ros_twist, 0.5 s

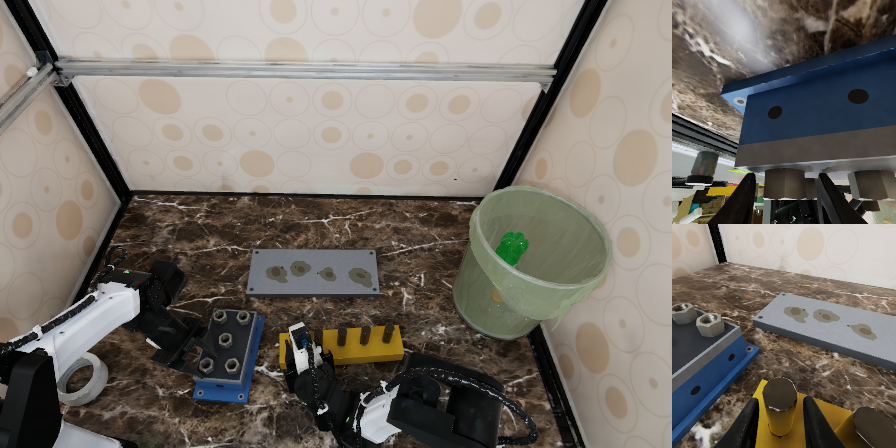R 248 2 83, 87 41 -27, 43 -90 1, 34. L 197 186 86, -21 -48 -85, 91 -41 1, 44. Camera -99 -63 881, 65 -2 -76, 1 -100 3

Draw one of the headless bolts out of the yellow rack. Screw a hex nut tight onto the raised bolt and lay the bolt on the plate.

right_twist: {linear: {x: 0.001, y: 0.001, z: -0.001}, angular: {x: 0.00, y: 0.00, z: 0.00}}
right_gripper: {position: 0.034}
left_twist: {linear: {x: 0.000, y: 0.000, z: 0.000}, angular: {x: 0.00, y: 0.00, z: 0.00}}
left_gripper: {position: 0.043}
